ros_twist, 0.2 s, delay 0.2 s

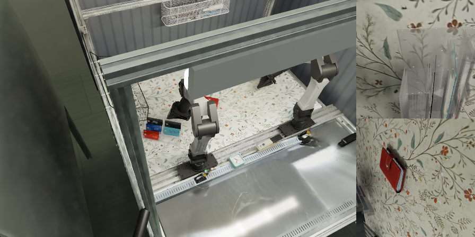R 256 -206 116, 20 79 -58, -17 -55 -81, 0. L 266 343 123, 11 31 -95, -81 58 10, 15. Camera -483 624 1173, 55 -24 -80, -40 -91 0

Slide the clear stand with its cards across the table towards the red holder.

right_twist: {linear: {x: 0.000, y: 0.000, z: 0.000}, angular: {x: 0.00, y: 0.00, z: 0.00}}
right_gripper: {position: 0.000}
left_twist: {linear: {x: 0.001, y: -0.002, z: -0.006}, angular: {x: 0.01, y: 0.01, z: -0.01}}
left_gripper: {position: 0.015}
